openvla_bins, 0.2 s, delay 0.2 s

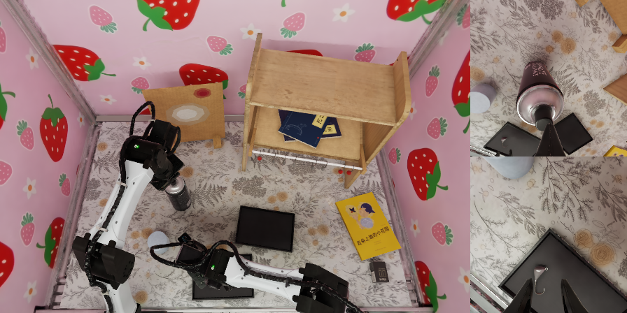R -99 336 965, -25 28 93, 72 -58 37, 33. L -193 61 950, 6 29 95, 68 -71 17, 0. Camera 1085, 0 -47 -88

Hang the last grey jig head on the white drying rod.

126 130 129 127 129 126 84 128 128 128 128 128 128 0
